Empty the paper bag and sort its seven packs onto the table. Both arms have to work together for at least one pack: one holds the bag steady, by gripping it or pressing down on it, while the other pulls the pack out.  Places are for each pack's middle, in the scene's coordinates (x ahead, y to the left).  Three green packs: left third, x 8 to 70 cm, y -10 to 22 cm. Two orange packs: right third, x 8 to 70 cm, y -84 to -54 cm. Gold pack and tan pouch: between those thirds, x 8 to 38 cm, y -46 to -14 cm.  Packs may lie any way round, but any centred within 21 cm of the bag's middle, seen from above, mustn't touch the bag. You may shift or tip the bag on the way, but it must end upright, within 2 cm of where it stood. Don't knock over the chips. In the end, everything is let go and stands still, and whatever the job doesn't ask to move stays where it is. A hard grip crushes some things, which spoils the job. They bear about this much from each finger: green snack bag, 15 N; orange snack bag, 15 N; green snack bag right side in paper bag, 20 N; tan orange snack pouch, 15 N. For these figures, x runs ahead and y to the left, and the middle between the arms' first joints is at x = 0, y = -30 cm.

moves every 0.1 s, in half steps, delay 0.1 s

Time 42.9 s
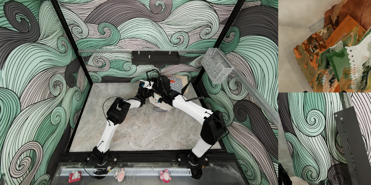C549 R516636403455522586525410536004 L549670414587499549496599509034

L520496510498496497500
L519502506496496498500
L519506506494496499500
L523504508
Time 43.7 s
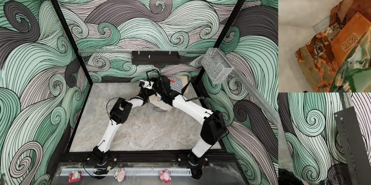C549 R516636403455522586525410536004 L554668418586497550497599511034

L510512497494498499500
L510512497494498499485
L509512496494498499485
L509510496494498499492
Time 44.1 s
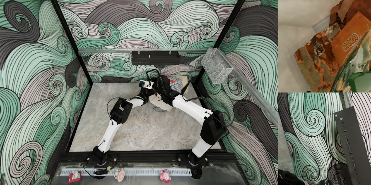C549 R516636403455522586525410536004 L554668418586497550497599511023

L508506497
L504502499
hold
hold
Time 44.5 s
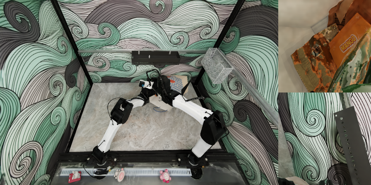C549 R516636403455522586525410536004 L555669418586498552497600509020

hold
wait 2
L502502499500500500505
L502502499500500500505
hold
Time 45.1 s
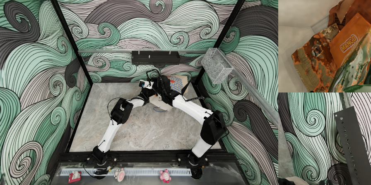C549 R516636403455522586525410536004 L555668418586497552498600509022

L500506497
L500506497
L499506498
L499506498500500500493
L499506498500500500493
L499504498500500500495
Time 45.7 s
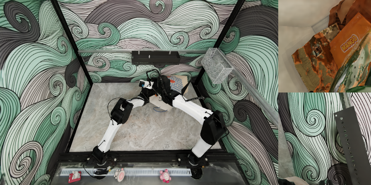C549 R516636403455522586525410536004 L555669418586497552498600509019

hold
hold
hold
hold
hold
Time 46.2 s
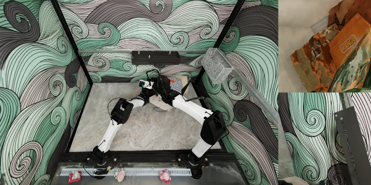C549 R516636403455522586525410536004 L555669418586497552498600509017

hold
hold
hold
L500500500498500501504
hold
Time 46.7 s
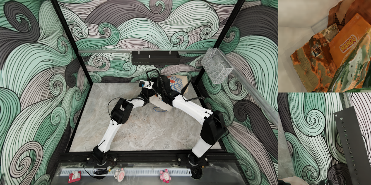C549 R516636403455522586525410536004 L555669418586497552498600509017

hold
hold
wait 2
L500502500500500503494
L500502500500500503494
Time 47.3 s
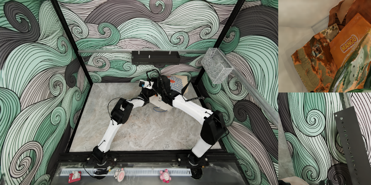C549 R516636403455522586525410536004 L555669418586497552498600509019

L500500500498500501495
hold
hold
hold
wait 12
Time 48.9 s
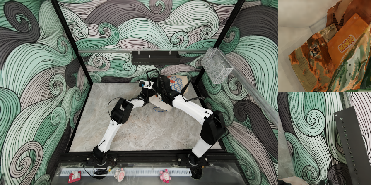C549 R516636403455522586525410536004 L555670418585498552497600508014

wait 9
L500498500502500499505
L500498500502500499505
hold
hold
hold
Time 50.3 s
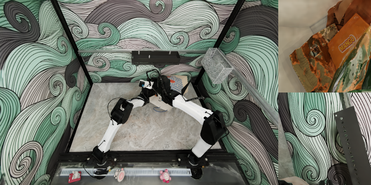C549 R516636403455522586525410536004 L555669418585498552497600508018

hold
L500500500502500499493
L500500500502500499493
L500498500502500499495
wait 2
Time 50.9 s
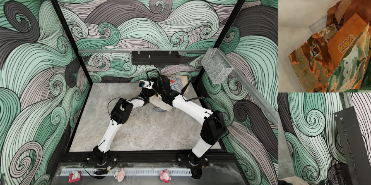C549 R516636403455522586525410536004 L555669418585498552497600508013

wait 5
L500498500502500499504
hold
hold
hold
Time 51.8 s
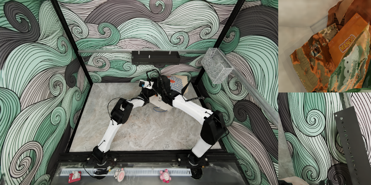C549 R516636403455522586525410536004 L555669418585498552497600509015

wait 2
L500502500500500500494
L500502500500500500494
hold
L500504500
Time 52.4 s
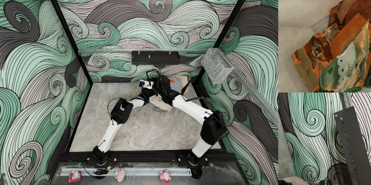C549 R516636403455522586525410536004 L555669418585497552498600509012

L500504500
L500504500
L500504500
L500504500
L500504500
L500504500
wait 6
L500502500498500501504
hold
hold
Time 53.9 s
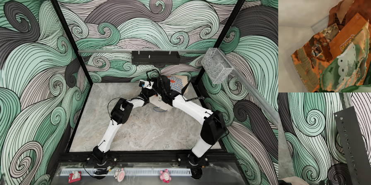C549 R516636403455522586525410536004 L555669418585497552498600509013

hold
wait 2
L500502500498500501495
L500502500498500501495
hold
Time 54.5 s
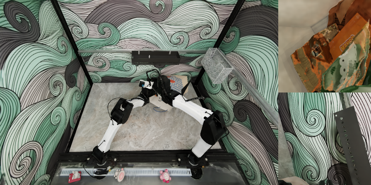C549 R516636403455522586525410536004 L555669418585497552498600509012

hold
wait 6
L492500489
L482498476500498497500
L476494468
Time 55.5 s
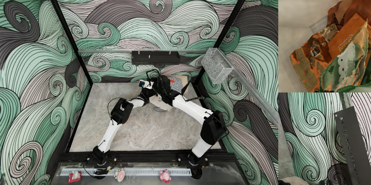C549 R516636403455522586525410536004 L555670417585498552497600509011

L478486467502496496500
L482478471502498493500
L487474479502498493500
L490470483504498492500
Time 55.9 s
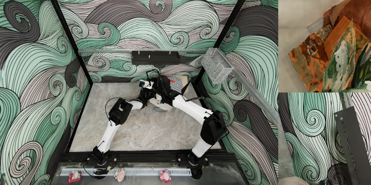C549 R516636403455522586525410536004 L551672413585499553497600507011

L487466485504496492500
L485464483504496492500
L484462482504496492500
L485460483506496491500
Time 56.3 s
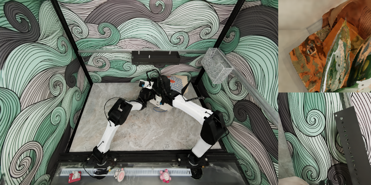C549 R516636403455522586525410536004 L550673410585499553497600506011

L488458487507498490500
L493456490507498490500
L495456494509498491500
L495456496507498492500
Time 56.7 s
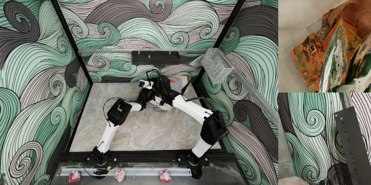C549 R516636403455522586525410536004 L549673409584499554497600506011

L495456496507498492500
L496456495507498492500
L496458495507498492500
L496460498507498492500
L497464500507498492500
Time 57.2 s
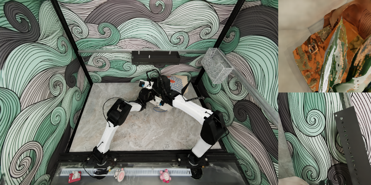C549 R516636403455522586525410536004 L549672408584499554498600506011

L498470501508500494500
L498474501506500495500
L498476501506500495500
L498478501506500495500
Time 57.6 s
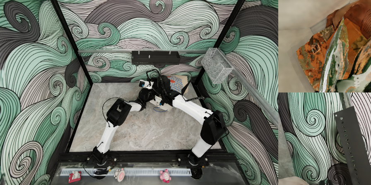C549 R516636403455522586525410536004 L549671408584498554499600506011

L498480501506500495500
L500486503
L500492503
L500496503
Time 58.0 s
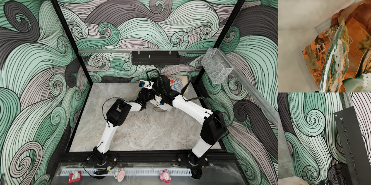C549 R516636403455522586525410536004 L549669408584495554500600509011

L500498503
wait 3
L487496482
L474494464
L456488446494498499500
L445482438492494499500
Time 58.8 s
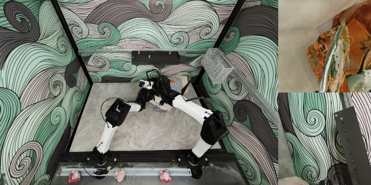C549 R516636403455522586525410536004 L547668405584495554501600509011

L438476439488492497500
L436476443484490495500
L451492459485492496500
L452502458483492497500
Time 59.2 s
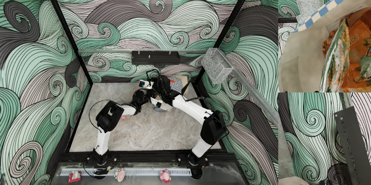C549 R516636403455522586525410536004 L538659395582494557503600506011

L450516452480492500500
L448526449477492502500
L447518445478492501500
L448518442478492501500
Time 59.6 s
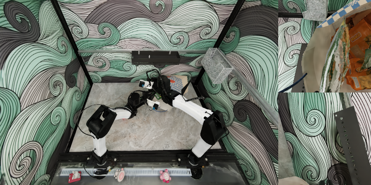C549 R516636403455522586525410536004 L529654387580493560507600502011

L450528438478492504500
L452532434476494505500
L454536434475494506500
L455544441473494507500
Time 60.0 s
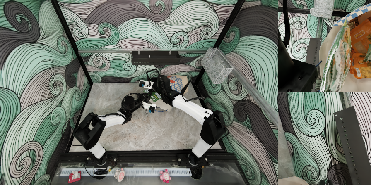C549 R516636403455522586525410536004 L521648377577492563511599499011

L469552461474496509500
L475560469475496510500
L481566474474496512500
L482566471477496512500
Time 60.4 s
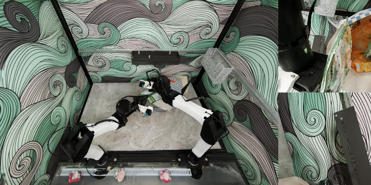C549 R516636403455522586525410536004 L514645369576493565513599496011

L484558475478498511500
L486558481480498510500
L489564485479498513500
L493566488479498513500
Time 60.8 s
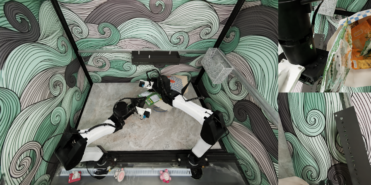C549 R516636403455522586525410536004 L511643365575493566514599493011

L493566488479498513500
L493564488481498511500
L495562489481498511500
L500562493482500513500
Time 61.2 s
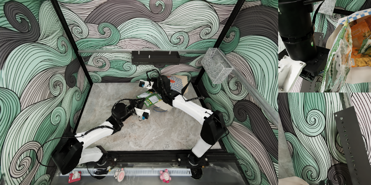C549 R516636403455522586525410536004 L509643363574495567515599492011

L503564498482500513500
L504566499482500513500
L506564501484500512500
L506562501484500512500
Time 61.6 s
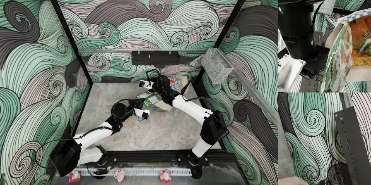C549 R516636403455522586525410536004 L509644362574496567514598491011

L506562501487500512500
L504556502488500511500
L504542502491500509500
L504526502494500505500
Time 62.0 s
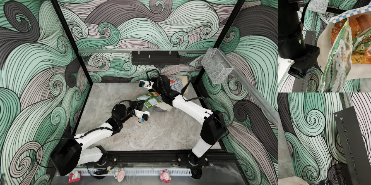C549 R516636403455522586525410536004 L509649361574501567511598486011

L501510502
hold
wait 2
L470496502502492503500
L440494502502486506500
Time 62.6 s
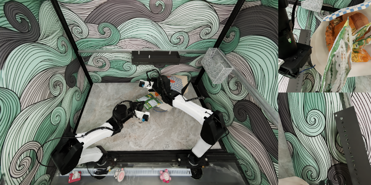C549 R516636403455522586525410536004 L509652362574504568509598484011

L414490501503480510500
L428482500505482506500
L431484501504482509500
L427500501502480513500
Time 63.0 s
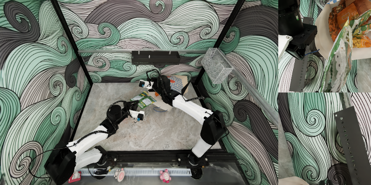C549 R516636403455522586525410536004 L498649362567504574509599486011

L411506503500478517500
L430502502501482514500
L433500500499484513500
L430504499499484516500
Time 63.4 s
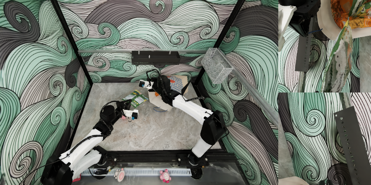C549 R516636403455522586525410536004 L486648363558506581506599488011

L416502500499480516500
L436500497501486512500
L441504501499488513500
L439510508501486514500
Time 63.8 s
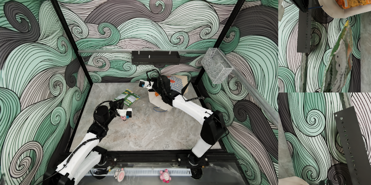C549 R516636403455522586525410536004 L473648364547509588503599488011

L422512512499482516500
L443504507502488513500
L448506511501490509500
L447510519502490506500
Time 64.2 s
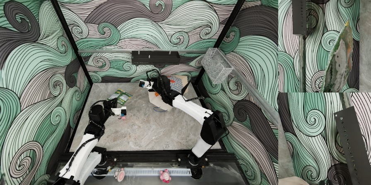C549 R516636403455522586525410536004 L461649367535512593499599487011

L434514528502486506500
L450506524504490505500
L458502531506492505500
L457502539508492504500
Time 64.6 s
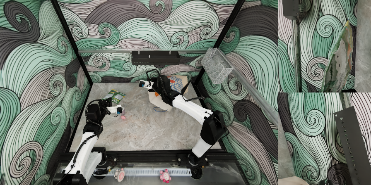C549 R516636403455522586525410536004 L451654371526516595499599483011

L448500548512488503500
L457492536512490503500
R496494481505502496497 L460490537514492505500
R493490463510502493497 L455486543516490505500
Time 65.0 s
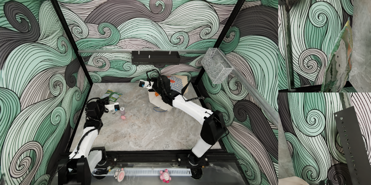C549 R516636403455522586525410536004 L443659377519519596501598481011

R490486445513504488497 L442492557514484505500
R496482451512504489497 L457486543514488505500
R499478448512512489497 L456474545516488505500
R501476447515518489497 L446462552522484506500
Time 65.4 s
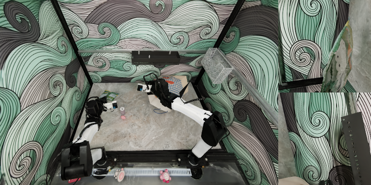C549 R512640398454523586519408535004 L436666384512522597502597477011

R500480438515522487497 L433468564520480507500
R506474451515520489497 L446462552520484507500
R510474456516522488497 L445458550520484507500
R509476454518524487497 L441454555521482509500
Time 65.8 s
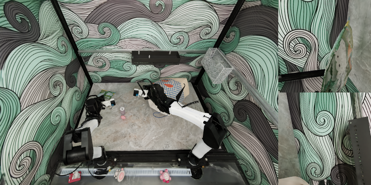C549 R508644391459525588515407533004 L428671391504523597504597477011

R508484450518526484497 L431464568520478507500
R515478459517524485497 L443464554518482507500
R516476461518526484497 L443468551518482507500
R515478459520528483497 L438466555518480507500
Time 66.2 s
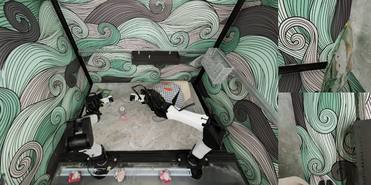C549 R505647385464525590511406531004 L421674398495522597505597478011

R513484453520532480497 L427470566518478507500
R516482464519528481497 L439470552518482507500
R515484467519528479496 L440476546516480505500
R512490466518528474496 L438482548516478505500
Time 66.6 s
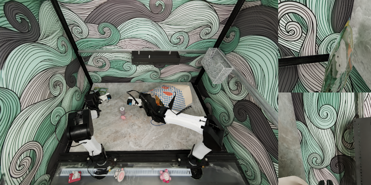C549 R503648378472523593511404527005 L413677406486522597505598479011

R508500460518530467496 L428490557515474507500
R511502467514526468496 L440482544515478507500
R511502460514530462496 L454498521511484505500
R511502455515534459496 L465512503508488504500
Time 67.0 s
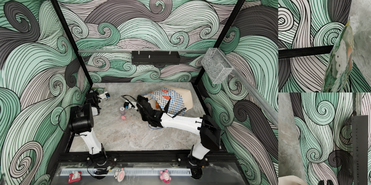C549 R500650374479520596510403522005 L405683412476522595506597479011

R515500459514532458496 L472510503508492501500
R520494470511528460496 L482530486503494500500
R529482486510522466495 L493542470500496500500
R532480494508518467495 L497532472
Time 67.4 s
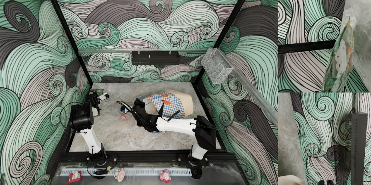C549 R497652369486517598508402518006 L403689411473523593507597478011

R530490493504516465495 L499538468500498500500
R529494492503514463495 L501536464501498502500
R527496493502512462495 L499522471
R527500493502512462495 L500524470503498500500
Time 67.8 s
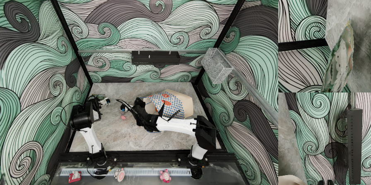C549 R498650369489515598511402516006 L405698404474529592508596473011

R524506492499508461495 L501524467501498502500
R520508493498506464494 L499522471
R512508493498502470494 L499532468496498498500
R509506496498500477493 L501536467493498498500
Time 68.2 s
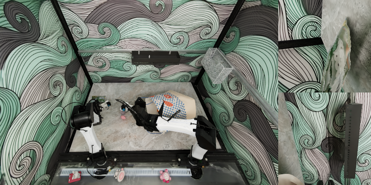C549 R501650369495514599504401515008 L406701400473528592508596474011

R505504496499498481493 L503542463492498499500
R502502499499498488493 L502536472492498499500
R500500497499498491493 L500534476492498499500
R500498497500498493493 L499528478492498499500
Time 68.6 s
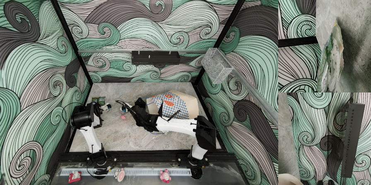C549 R501651368497515599498401515008 L407705396473530592509596472011

R500498500501498494493 L499530478492500499500
R500496500 L499530478492500499500
L499528481493500500500
L500528480493500500500
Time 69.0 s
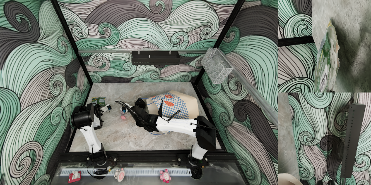C549 R501651368497516599497401516008 L408707393474532591510595470011

L500526480494500499500
L500524483494500499500
L498520487494500499500
L496516491
